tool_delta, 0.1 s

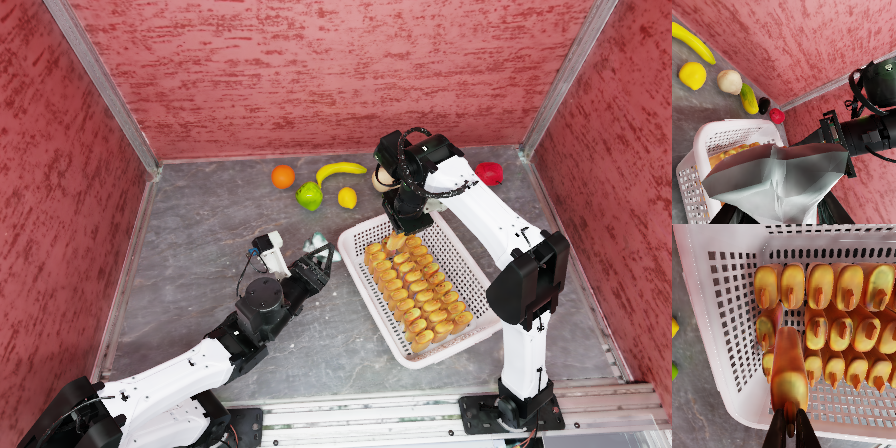R 126 710 465, -7 99 8, 42 10 -90, 5. L -37 667 381, 53 9 84, 45 -87 -19, 41. Camera 890, -1 83 56, 100 2 0

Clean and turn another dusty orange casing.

R503498534491501501495 L500500500500500500489
